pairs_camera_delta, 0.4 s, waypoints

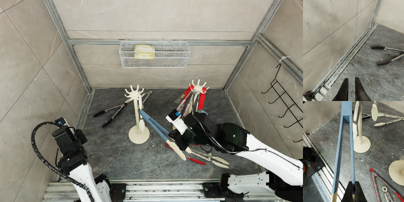R 86 146 622, -60 13 79, 65 -49 58, 6. L -382 163 691, -50 -15 85, 80 -45 39, 11. Camera 886, 1 -64 -77

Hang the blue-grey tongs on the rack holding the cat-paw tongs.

R: position x=+131 y=-83 z=-26 rotation rx=+19.9 ry=-6.6 rz=+16.5 grip=-6 | L: position x=+0 y=+0 z=+0 grip=+1
